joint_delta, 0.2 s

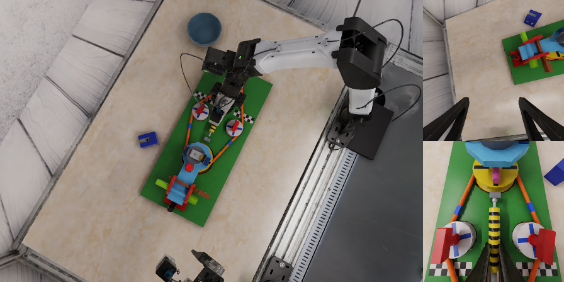R joints 14 119 82 -44 -36 -75, 380 -111 50, 0 60 -80, 100 2 1, 15. L joints -2 62 62 -57 0 14, 274 297 212, 55 -1 -84, -24 -96 -14, 80. Camera 318 72 845, 6 -12 -99, -89 -46 0

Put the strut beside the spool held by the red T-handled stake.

R507504511484544510485 L500500500500500500501
